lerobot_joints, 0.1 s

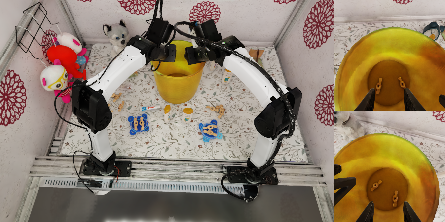R joints 33 107 108 -50 3 13, 419 -29 259, 60 33 -73, 39 -91 -10, 37. L joints -32 104 101 -45 -6 -22, 430 64 251, 64 -25 -72, -19 -97 16, 39. Camera -190 34 873, 49 3 -87, 5 -100 -1
{"right_j1.pos": 33.1, "right_j2.pos": 107.1, "right_j3.pos": 107.8, "right_j4.pos": -50.1, "right_j5.pos": 3.0, "right_j6.pos": 12.6, "right_grip.pos": 40, "left_j1.pos": -31.8, "left_j2.pos": 104.2, "left_j3.pos": 101.2, "left_j4.pos": -44.7, "left_j5.pos": -6.5, "left_j6.pos": -21.7, "left_grip.pos": 42}

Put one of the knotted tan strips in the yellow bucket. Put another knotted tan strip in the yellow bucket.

{"right_j1.pos": 27.6, "right_j2.pos": 106.5, "right_j3.pos": 111.7, "right_j4.pos": -52.4, "right_j5.pos": 1.8, "right_j6.pos": 8.0, "right_grip.pos": 40, "left_j1.pos": -29.3, "left_j2.pos": 100.0, "left_j3.pos": 101.8, "left_j4.pos": -47.1, "left_j5.pos": -6.2, "left_j6.pos": -18.1, "left_grip.pos": 42}
